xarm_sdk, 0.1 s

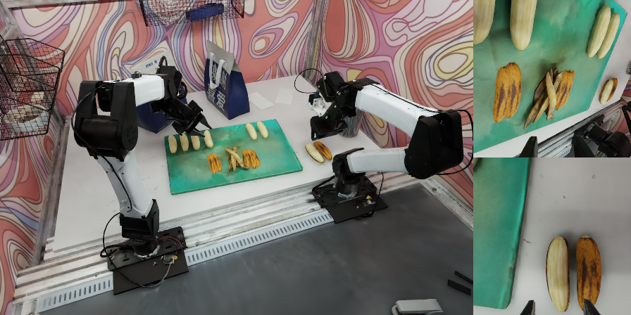R 172 -296 99, 41 0 -91, 2 -100 1, 39. L 276 66 140, 6 -62 -78, 18 -76 62, 30. Camera -475 210 709, 70 -23 -67, -32 -95 -1
right.set_servo_cartesian([171.7, -296.4, 99.5, 179.4, -24.2, 1.5])
right.set_gripper_position(352)
left.set_servo_cartesian([275.9, 65.7, 140.4, 141.3, 3.6, 10.3])
left.set_gripper_position(276)

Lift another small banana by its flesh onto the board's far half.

right.set_servo_cartesian([168.3, -294.0, 97.6, 179.9, -23.7, 2.8])
right.set_gripper_position(362)
left.set_servo_cartesian([281.4, 63.6, 144.3, 139.8, 3.0, 10.2])
left.set_gripper_position(284)
